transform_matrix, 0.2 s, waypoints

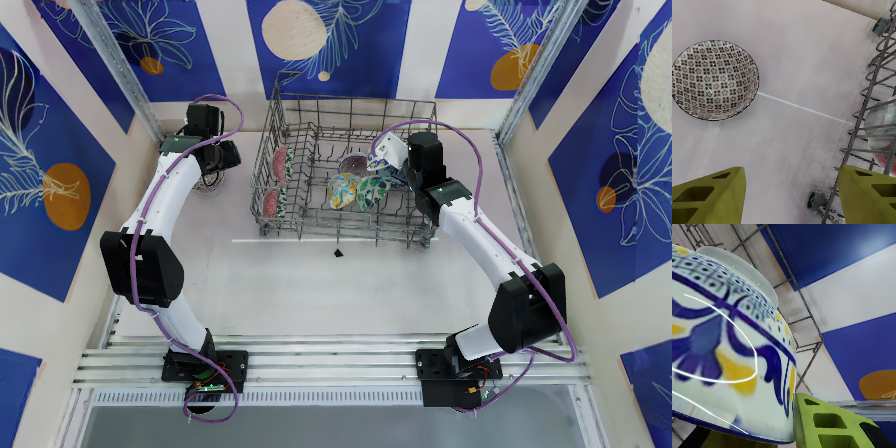R 450 -189 281, 91 4 -41, 37 -51 78, 6. L 467 279 225, 59 8 -80, 31 -94 13, 45. Camera -160 -20 960, 51 1 -86, -1 -100 -1
right matrix: 0.179 0.368 0.913 0.450 0.859 -0.511 0.038 -0.189 0.480 0.777 -0.407 0.281; gripper: 0.006
left matrix: 0.745 0.307 0.592 0.467 0.322 -0.943 0.084 0.279 0.584 0.128 -0.801 0.225; gripper: 0.045

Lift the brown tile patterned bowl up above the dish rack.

right matrix: 0.198 0.207 0.958 0.439 0.882 -0.465 -0.082 -0.232 0.428 0.861 -0.275 0.284; gripper: 0.000
left matrix: 0.749 0.519 0.412 0.486 0.585 -0.810 -0.042 0.317 0.312 0.273 -0.910 0.165; gripper: 0.046
